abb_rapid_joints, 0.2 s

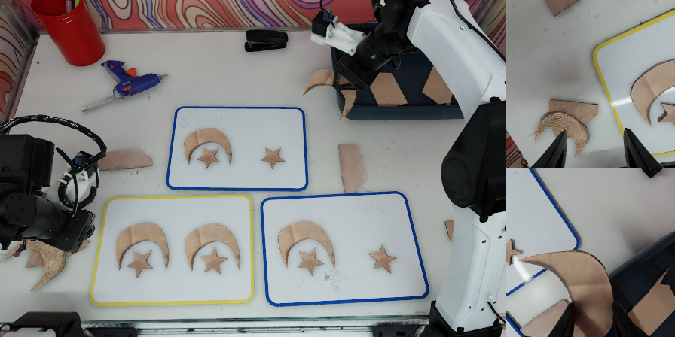R joints 10 126 118 -66 -15 -44, 479 -179 133, 23 30 -93, 82 -56 3, 36. L joints -1 60 41 -58 -6 23, 194 313 94, 23 9 -97, -36 -92 -17, 54. Camera -11 -3 718, 45 0 -89, -1 -100 -1
T_ROB_R: MoveAbsJ [9.6,126.5,118.2,-65.6,-14.7,-44.3], vmax, fine, tool0;
T_ROB_R: g_MoveTo 36.3;
T_ROB_L: MoveAbsJ [-1.5,59.5,41.4,-57.8,-6.1,22.6], vmax, fine, tool0;
T_ROB_L: g_MoveTo 53.6;

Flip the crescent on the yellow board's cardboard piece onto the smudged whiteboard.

T_ROB_R: MoveAbsJ [13.3,125.6,120.1,-69.8,-16.9,-48.3], vmax, fine, tool0;
T_ROB_R: g_MoveTo 26.3;
T_ROB_L: MoveAbsJ [3.0,58.8,39.1,-56.8,-6.9,12.5], vmax, fine, tool0;
T_ROB_L: g_MoveTo 54.3;
